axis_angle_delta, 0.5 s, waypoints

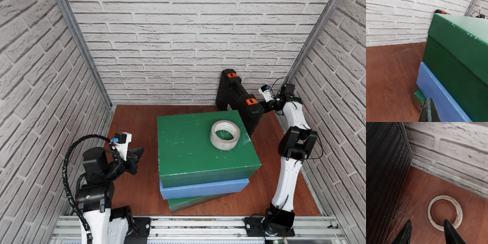R 618 -393 138, 64 36 -68, 47 -88 -3, 44. L 217 231 290, 78 -53 -34, -47 -85 25, 0. Camera -121 73 883, 63 -1 -78, 0 -100 1

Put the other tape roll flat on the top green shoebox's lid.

right position: 2.3 0.5 -6.1; rotation: -0.19 -0.57 0.80 1.2; gripper: 4.4
